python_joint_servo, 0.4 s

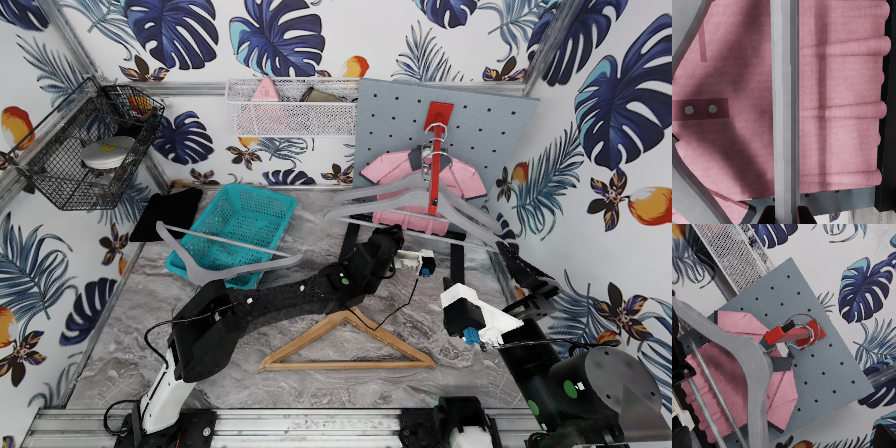R joints 2 22 61 -38 -13 -56, 165 -263 423, 97 25 2, 12 -55 83, 93. L joints -61 127 100 15 -31 81, 391 -209 220, 86 -48 -19, -19 6 -98, 9. Camera -55 -61 798, 63 0 -78, 0 -100 0
right.servo_j([0.030, 0.376, 1.069, -0.662, -0.224, -0.978])
right.gripper.move(0.093)
left.servo_j([-1.063, 2.225, 1.743, 0.262, -0.534, 1.416])
left.gripper.move(0.009)

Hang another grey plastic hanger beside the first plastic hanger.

left.servo_j([-1.001, 2.369, 1.910, 0.237, -0.473, 1.433])
left.gripper.move(0.000)
